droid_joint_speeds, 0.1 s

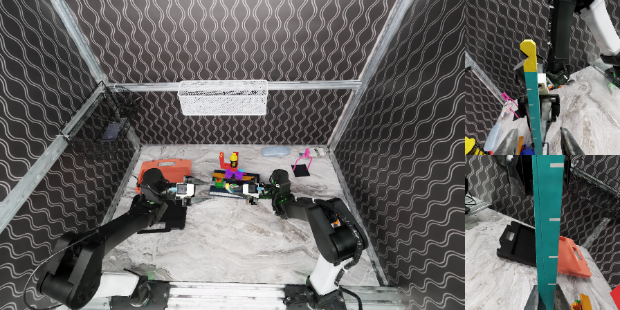R joints 20 103 46 52 -68 -31, 318 -22 197, 2 100 -3, 90 0 43, 13. L joints -18 81 41 42 73 25, 268 54 281, 1 -100 0, -89 -1 -46, 41. Camera -82 -44 870, 66 4 -75, 3 -100 -3

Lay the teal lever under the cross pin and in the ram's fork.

[0.08, 0.05, 0.04, 0.00, 0.01, 0.03, 0.99, 0.00, 0.00, 0.00, 0.00, 0.00, 0.00, 0.56]
